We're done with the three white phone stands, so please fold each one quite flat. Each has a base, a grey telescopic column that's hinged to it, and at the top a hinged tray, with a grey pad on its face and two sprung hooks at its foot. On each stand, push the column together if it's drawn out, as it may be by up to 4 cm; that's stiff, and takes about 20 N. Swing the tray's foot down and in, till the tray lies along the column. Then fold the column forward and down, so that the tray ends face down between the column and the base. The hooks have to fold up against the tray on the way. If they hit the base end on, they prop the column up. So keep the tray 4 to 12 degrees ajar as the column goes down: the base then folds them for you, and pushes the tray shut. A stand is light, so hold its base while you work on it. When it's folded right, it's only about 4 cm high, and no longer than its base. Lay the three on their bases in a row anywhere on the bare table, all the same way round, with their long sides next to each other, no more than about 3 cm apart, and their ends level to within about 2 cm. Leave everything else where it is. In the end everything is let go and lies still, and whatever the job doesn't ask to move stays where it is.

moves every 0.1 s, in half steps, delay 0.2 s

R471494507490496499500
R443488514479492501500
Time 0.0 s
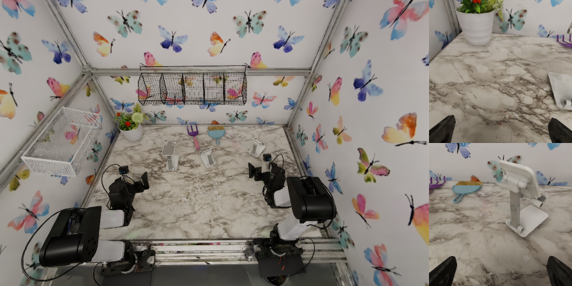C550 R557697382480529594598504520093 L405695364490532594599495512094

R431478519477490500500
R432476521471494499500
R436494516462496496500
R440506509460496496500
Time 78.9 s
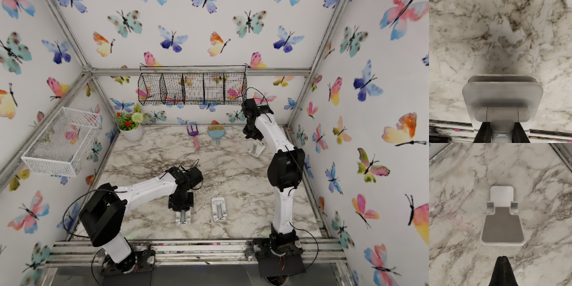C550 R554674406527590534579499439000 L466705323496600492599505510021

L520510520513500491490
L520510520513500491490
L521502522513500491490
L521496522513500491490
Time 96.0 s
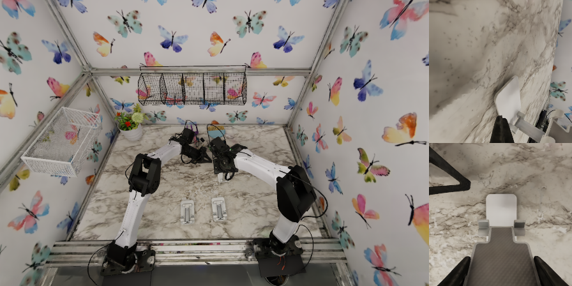C550 R513689369499592540599497511063 L497708391579561496560421491000

R483500510506500508490 L512520476488506499500
R483500510506500508490 L512522476488504499500
R483500510506500508490 L510520478490504499500
R483500510506500508490 L506512485494502498500
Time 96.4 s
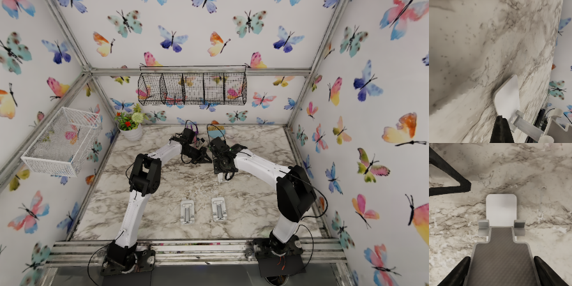C550 R513689369499592540599497511063 L498709390580560494560420492000

R483500510506500508490 L503506490
R483500510506500508490 L497506495
R483500510506500508490
R483500510506500508490
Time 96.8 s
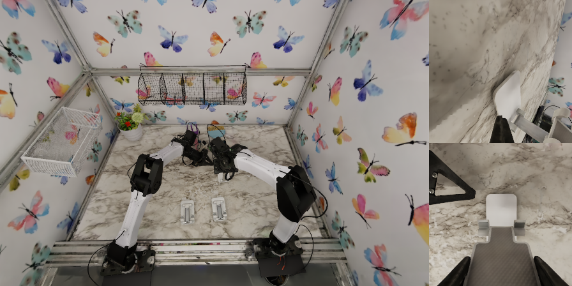C550 R513689369499592540599497511063 L499711388580560491559420494000

R483500510506500508490 L499498504
R483500510506500508490 L499496504
R483500510506500508490 L499496504
R483500510506500508490 L499496504
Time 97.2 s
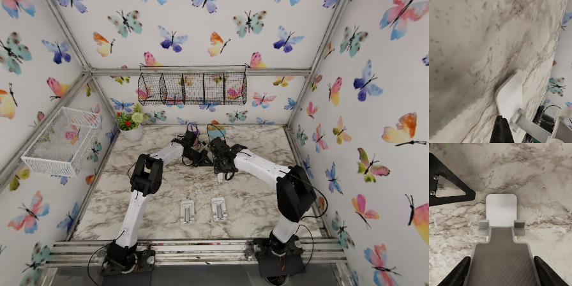C550 R513689369499592540599497511063 L499711388580560491559420495000

R483500510506500508490 L499496502
R483500510506500508490 L499496502
R483500510506500508490 L499496502
R483500510506500508490 L499496502
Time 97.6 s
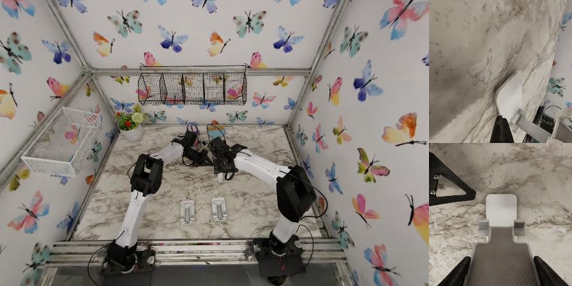C550 R513689369499592540599497511063 L499711388580559491559420494000

R483500510506500508490
R483500510506500508490 L500496500
R483500510506500508490 L500496500
R483500510506500508490
R483500510506500508490
R483500510506500508490 L527504491500498500500
R483500510506500508490 L555510481500494500500
R483500510506500508490 L571514475502494501500
R483500510506500508490 L553514481504494501500
R483500510506500508490 L526510496508494500500
R483500510506500508490 L496530501502492509500
